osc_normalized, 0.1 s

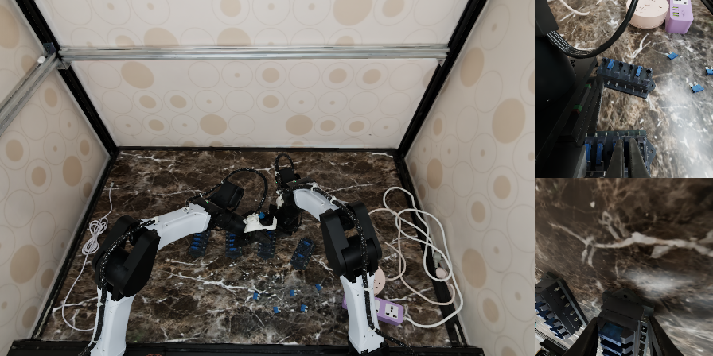R 388 -91 30, -3 42 -91, -19 -89 -41, 44. L 337 -74 73, -13 -77 -62, -98 18 -2, 4. Camera -100 -74 929, 62 -1 -79, -2 -100 -1

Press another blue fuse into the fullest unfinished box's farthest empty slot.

[0.000, 0.000, 0.000, 0.000, 0.000, 0.000, 0.19, 0.001, 0.004, -0.003, 0.002, 0.001, 0.004, 1.00]
